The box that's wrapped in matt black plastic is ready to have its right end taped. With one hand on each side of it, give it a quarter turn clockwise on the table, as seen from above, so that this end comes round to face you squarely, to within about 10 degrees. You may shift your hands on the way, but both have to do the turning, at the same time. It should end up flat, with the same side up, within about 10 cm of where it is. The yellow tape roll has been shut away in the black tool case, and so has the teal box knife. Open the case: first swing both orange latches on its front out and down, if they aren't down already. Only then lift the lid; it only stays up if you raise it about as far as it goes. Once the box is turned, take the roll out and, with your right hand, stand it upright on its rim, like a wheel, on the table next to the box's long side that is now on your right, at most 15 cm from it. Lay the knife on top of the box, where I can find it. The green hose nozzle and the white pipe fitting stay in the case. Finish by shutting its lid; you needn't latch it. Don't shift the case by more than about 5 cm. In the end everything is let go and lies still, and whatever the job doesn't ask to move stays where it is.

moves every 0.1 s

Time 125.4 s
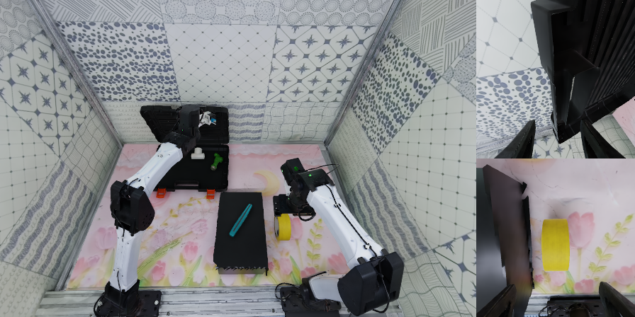C551 R545683338499599512600501503079 L443645433461520590499598478046

L500497500
L500497500
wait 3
L501503503499503499500
L501507506497507498500
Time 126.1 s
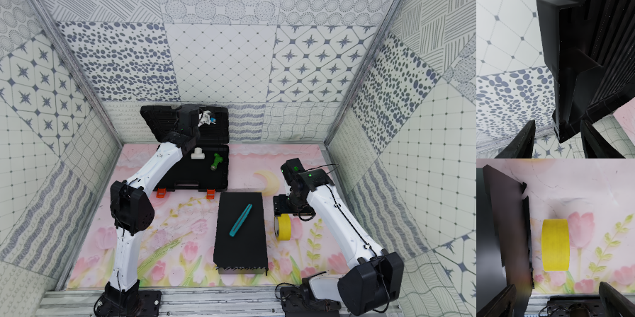C551 R545683338499599512600501503079 L443645433461519590499598478046

L501508511497512497500
L502509514496516496500
L504507511497514497500
L508506510497515497500
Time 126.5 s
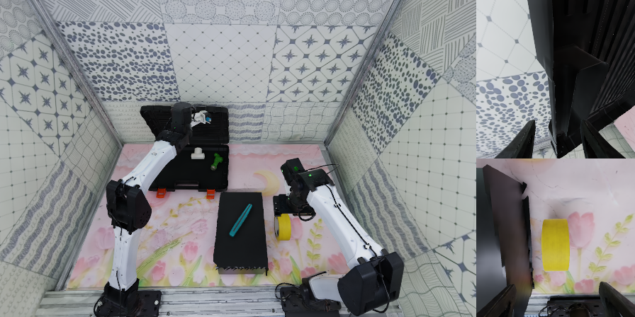C551 R545683338499599512600501503079 L440646436469523592500597476046

L511505508498516497500
L511505508498516497500
L510505508498518497500
L508505508498519497500
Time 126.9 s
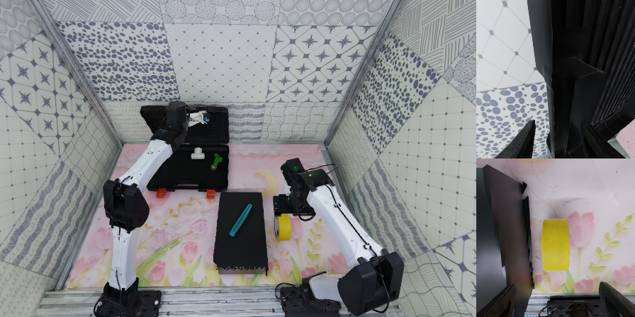C551 R545683338499599512600501503079 L441648439484525595502597474046

L508504506498517498500
L509504505498519497500
L511504504498521497500
L512503502498519497493
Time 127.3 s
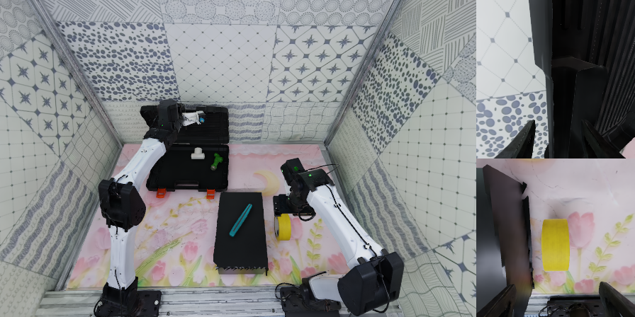C551 R545683338499599512600501503079 L440648441498527596502596473044

L510503501499516498493
L512502499499511499469
L512502498500509500473
L511502498500506501486
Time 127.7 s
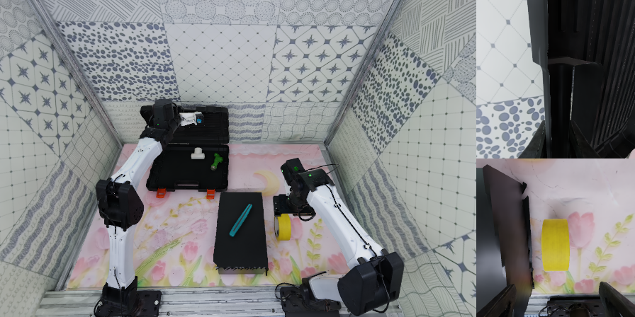C551 R545683338499599512600501503079 L440649442505528596501596472019

L510501498500506500494
L510500498500505500494
L509501498500505500494
L508501499500504500504
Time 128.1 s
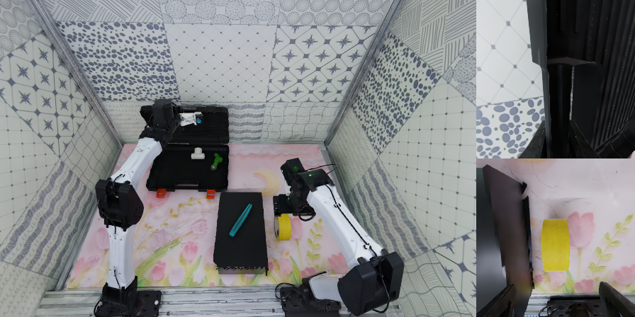C551 R545683338499599512600501503079 L440649442507528596501596472019

L506501499500503500500
L506501499
L505501499
L505500499
L505501499
L505501499
L505501499
L503504487498501501500
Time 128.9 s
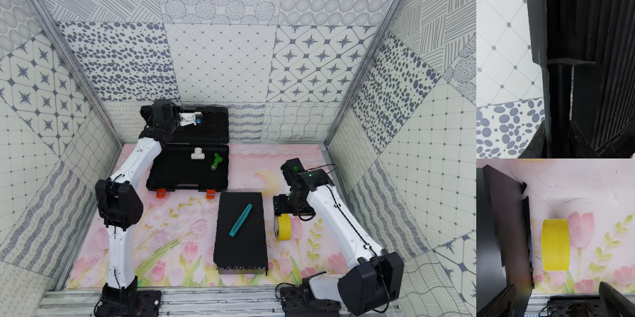C551 R545683338499599512600501503079 L440649442508528596501596472019

L502508476497501503500
L501514463494500504500
L500519455490499505500
L500516464490498504500
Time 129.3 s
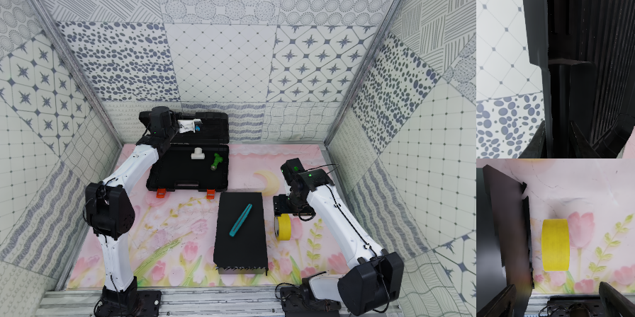C551 R545683338499599512600501503079 L440652433509529595500596471019

L500518464489497505500
L500521462488496505500
L500522462488496505500
L500526460487496505500
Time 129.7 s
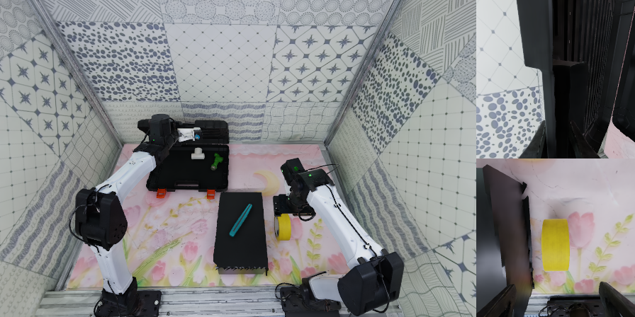C551 R545683338499599512600501503079 L440656424508535593500594465018

L499528459487495505500
L499526464488496505500
L499528464488495505500
L498529465489495505500
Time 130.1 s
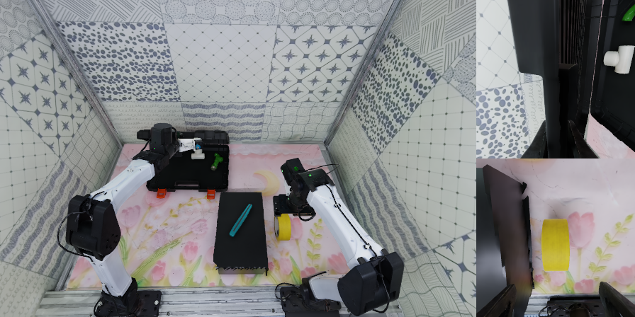C551 R545683338499599512600501503079 L441664413506544590500590456016

L498526469490495505500
L497528470490495505514
L495527472492495504500
L490517477495493503496
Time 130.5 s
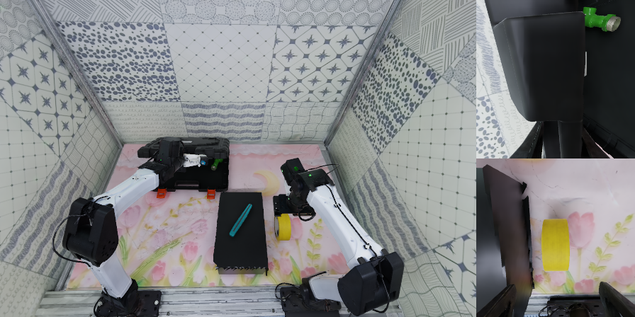C551 R545683338499599512600501503079 L445680403506558581494581442026

L483510481498490502500
L482501485501488500504
L482495489503488500508
L481499492503488500500
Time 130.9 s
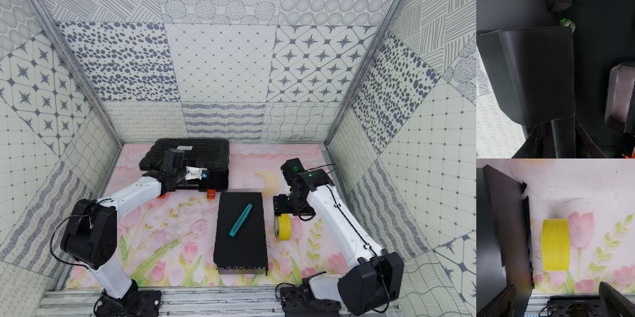C551 R545683338499599512600501503079 L446690395505566575493575435026

L481501495504487500500
L481498497505487500500
L482498500505488501500
L482494504507488501500
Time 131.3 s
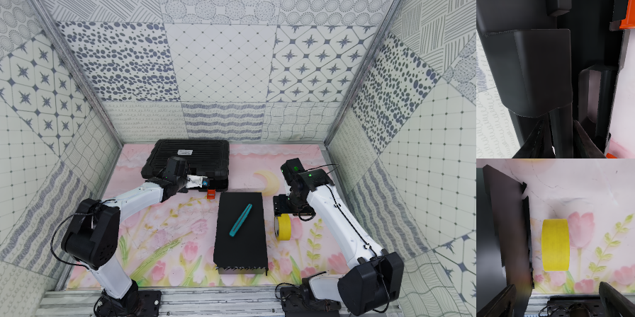C551 R545683338499599512600501503079 L446700389504570571494571430025

L482493507507489501500
L482492508507489501500
L482491510507489501500
L483492510507489501500
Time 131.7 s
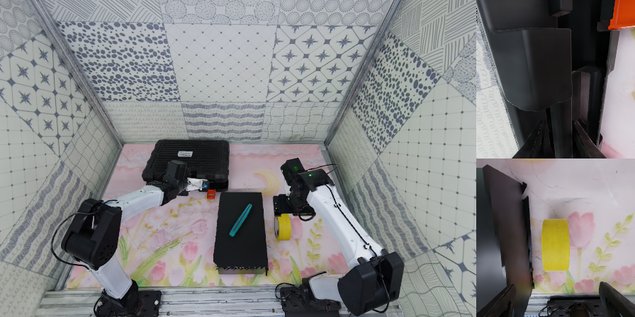C551 R545683338499599512600501503079 L446703388504571571496571430025

L483493510506490502500
L483495510506490502500
L483496510505490502500
L483497510505490502500
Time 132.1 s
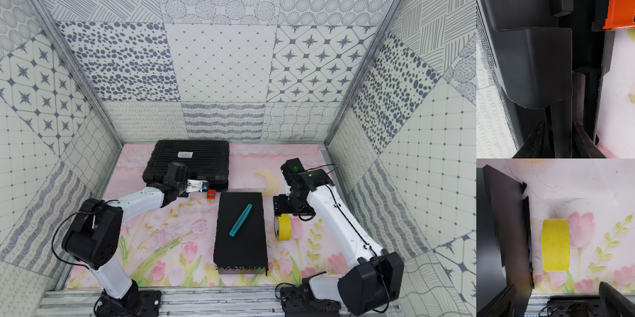C551 R545683338499599512600501503079 L445704387504571571496571430025

L483498510505490503500
L483496510505490503500
L483493511505490503500
L483489512506490502500
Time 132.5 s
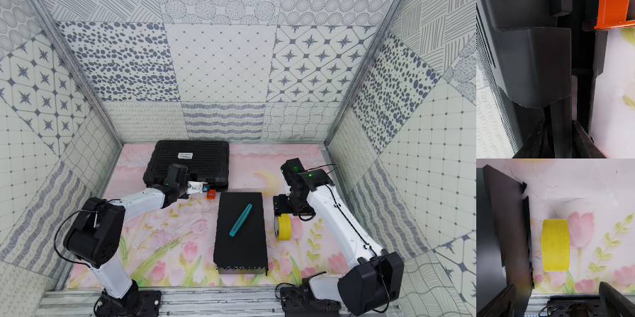C551 R545683338499599512600501503079 L445707386504571570496570429025

L483488512506490502500
L483488512506490502500
L483488512506490502500
L484488512506491503500
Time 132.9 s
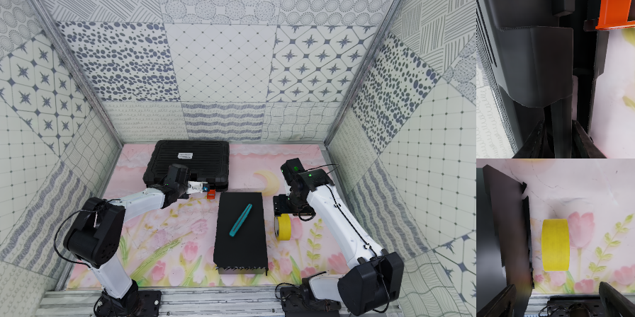C551 R545683338499599512600501503079 L445707386504571570498570429025

L486488511506492503500
L487489511505493503500
L487489511505494503500
L489490510505495503500
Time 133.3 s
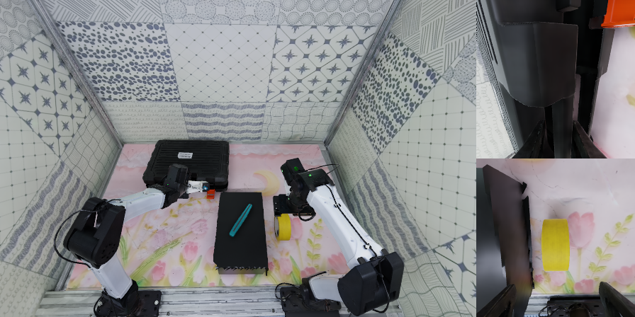C551 R545683338499599512600501503079 L444706387501570571499571430025

L491491509504496502500
L493492508503497502500
L495493506502498501500
L496494505
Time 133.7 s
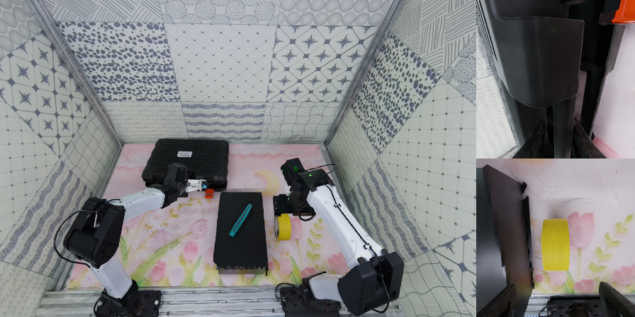C551 R545683338499599512600501503079 L442705388497568573500573431025

L499496504
L501498502
L502499500
L503500499
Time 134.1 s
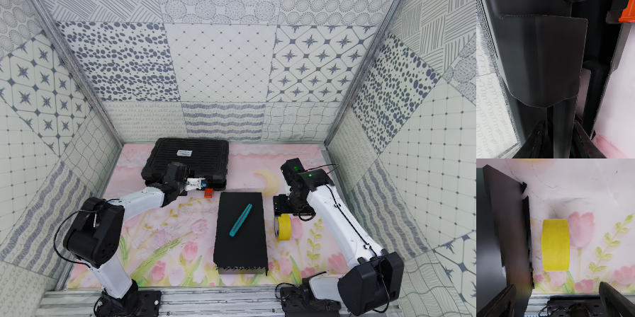C551 R545683338499599512600501503079 L442704389496568573500574432025

L503501499
L503500499
L503501499
L502501499
L502501499
L502501499
L502501499
L501507496
L501513492
L500513492
L500518489
L499520487
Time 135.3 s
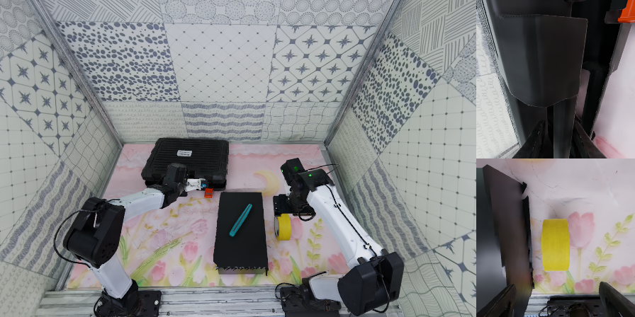C551 R545683338499599512600501503079 L442704389496566575501575434025

L499521486
L499521483
L499521481496501501500
L499520480495501501500
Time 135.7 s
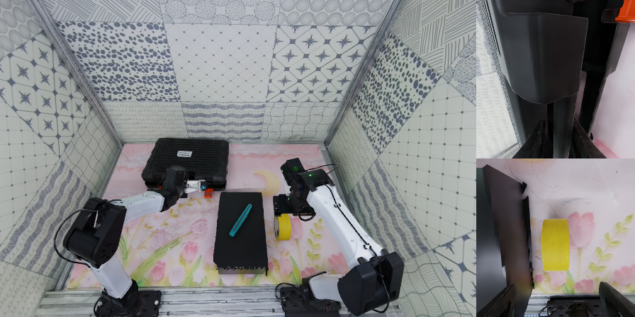C551 R545683338499599512600501503079 L441706388497564576501576436025

L499520478495501501500
L500518477495501501500
L501517477495501501500
L501513480496501501500
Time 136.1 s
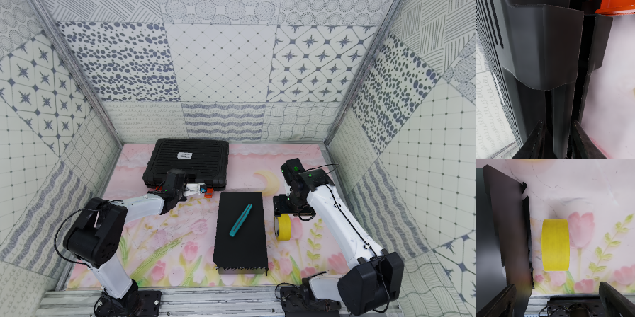C551 R545683338499599512600501503079 L440709386496565576501576435025

L501510483496501500500
L502508484497501500500
L502508484497501500500
L502508484497501500500
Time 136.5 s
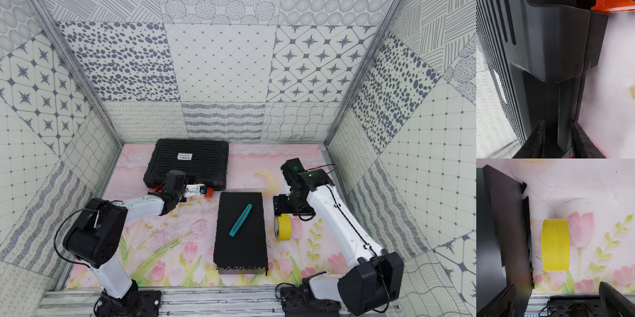C551 R545683338499599512600501503079 L440709386495565576501576435025

L502507486496501500500
L502508488495502500500
L501511490495501500500
L499512490494501501500
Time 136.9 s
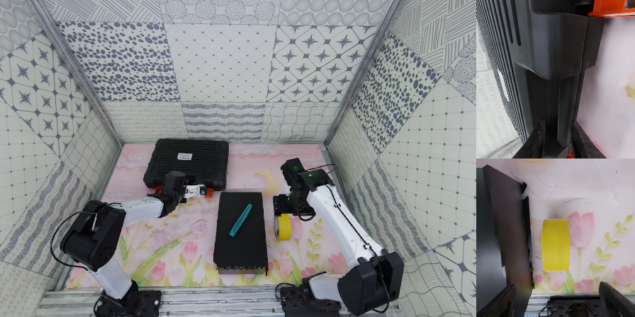C551 R545683338499599512600501503079 L440709384496565576502576435025

L500510492495501501500
L500507495496501501500
L501504497
L501502499
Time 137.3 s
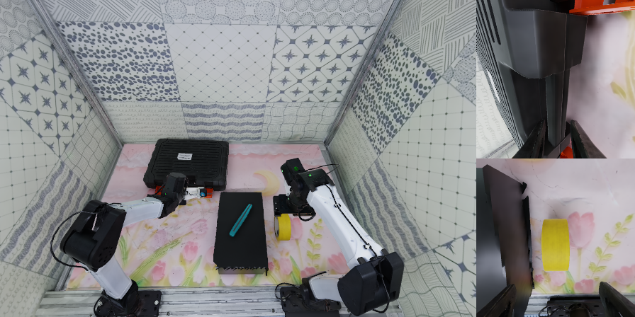C551 R545683338499599512600501503079 L440711382495567574501574433025

hold
hold
hold
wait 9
L500495493501500500505
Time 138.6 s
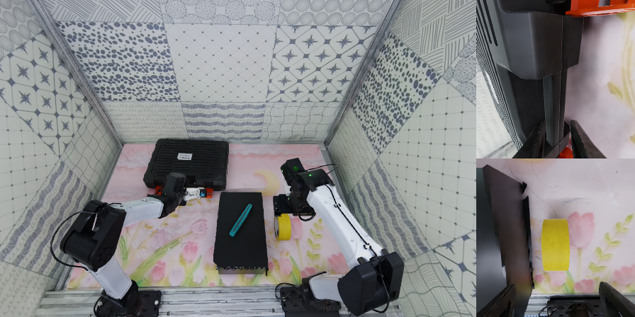C551 R545683338499599512600501503079 L440711382496568573500573432025

L499490484501500500505
L496478475501500500517
L491468467500499500514
L487461465499498500524
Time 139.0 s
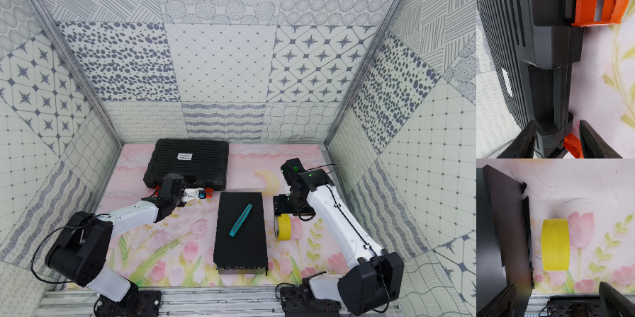C551 R545683338499599512600501503079 L441701377499565576501576435047

L485461464498498501517
L486482471495498503509
L488501480494498504500
L491513488493498504500
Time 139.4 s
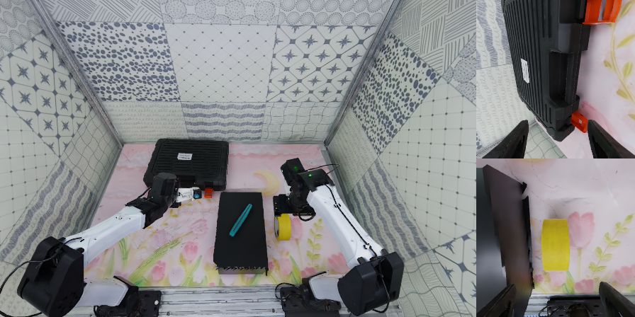C551 R545683338499599512600501503079 L439691370499564576501576436060

L493513492495498503500
L495510494496498502500
L495508496497498502500
L496507497498498502500
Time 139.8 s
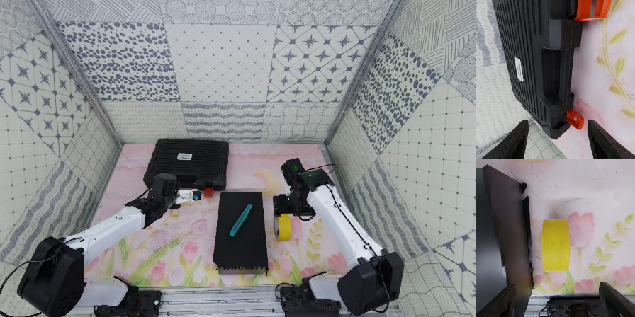C551 R545683338499599512600501503079 L438692369498567575501575433060

L497506498
L498505498
L499505498
L500504499
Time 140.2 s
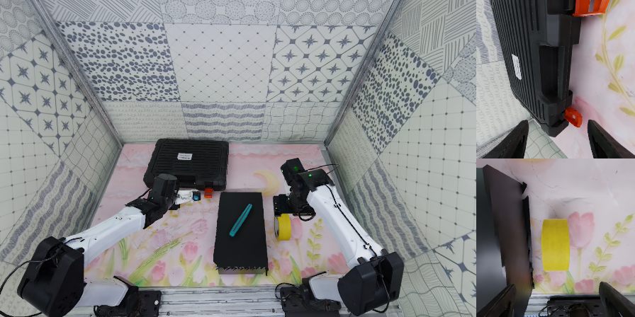C551 R545683338499599512600501503079 L438693369496567574501574433060

L501503499
hold
hold
hold
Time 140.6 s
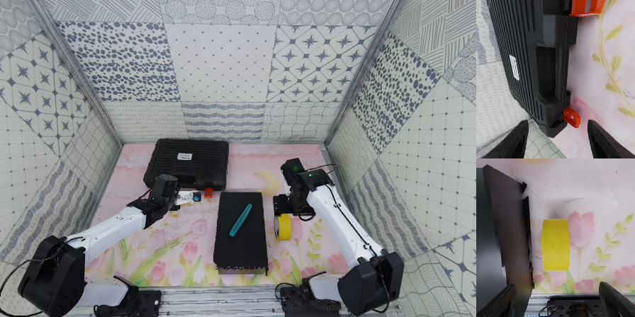C551 R545683338499599512600501503079 L438694368496567574500574432060

hold
hold
hold
hold
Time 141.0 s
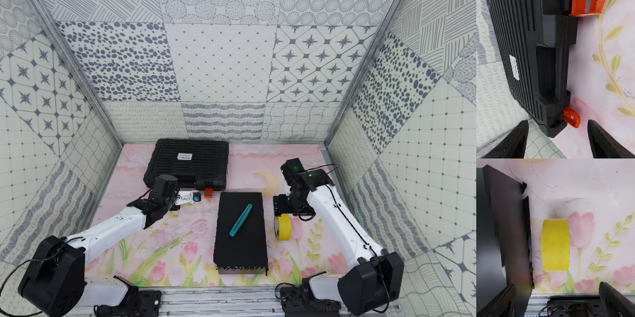C551 R545683338499599512600501503079 L438694368496567574500574432060

hold
hold
hold
hold
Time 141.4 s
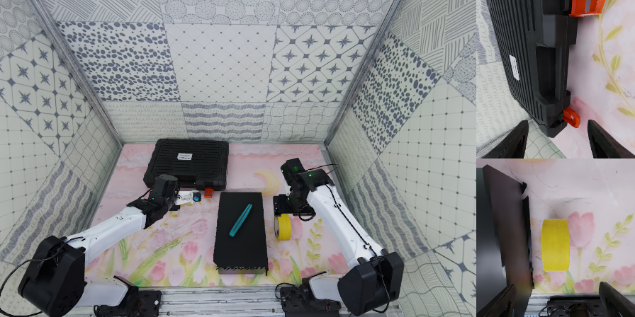C551 R545683338499599512600501503079 L438694368496567574500574432060

hold
hold
hold
hold
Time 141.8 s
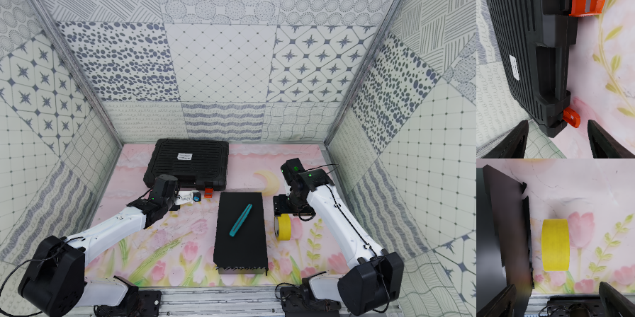C551 R545683338499599512600501503079 L438694368496567574500574432060

done
